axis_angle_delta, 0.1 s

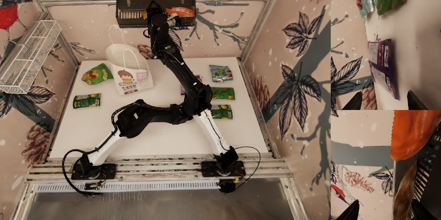R 623 2 420, 98 9 19, 19 1 -98, 74. L 401 -190 46, 90 -23 -38, -37 9 -92, 60. Camera -182 -43 855, 52 0 -85, -2 -100 -2

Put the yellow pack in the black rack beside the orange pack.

right position: -0.6 0.1 -1.5; rotation: -0.46 0.87 -0.18 3.0; gripper: 7.4
left position: 1.1 -0.6 0.2; rotation: -0.65 0.65 0.40 1.6; gripper: 6.0
